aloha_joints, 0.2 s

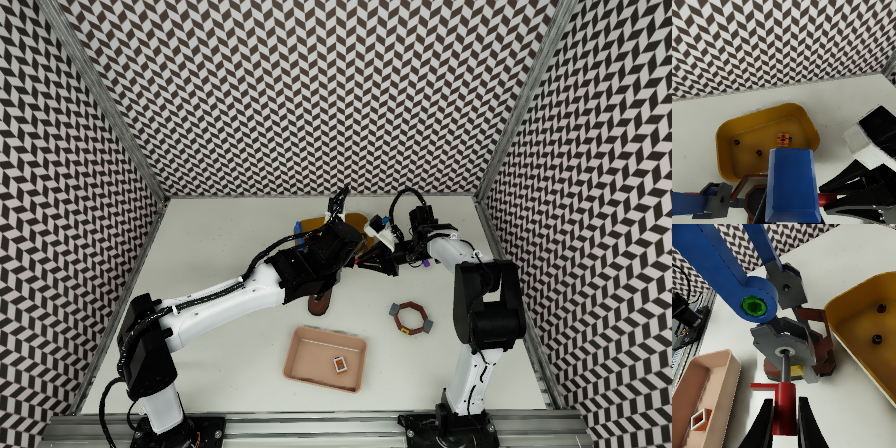R joints 3 108 74 -40 -66 -51, 364 -122 151, 3 92 -39, 92 -18 -35, 14. L joints -57 105 93 -24 -40 -24, 367 -60 265, 87 -18 -46, -20 -98 0, 12. Camera -114 -56 892, 63 0 -77, -1 -100 -1
[-0.992, 1.830, 1.619, -0.413, -0.694, -0.428, 0.13, 0.059, 1.878, 1.294, -0.706, -1.156, -0.892, 0.15]

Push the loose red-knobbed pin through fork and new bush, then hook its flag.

[-0.990, 1.835, 1.542, -0.328, -0.692, -0.426, 0.00, 0.058, 1.870, 1.292, -0.694, -1.158, -0.885, 0.00]
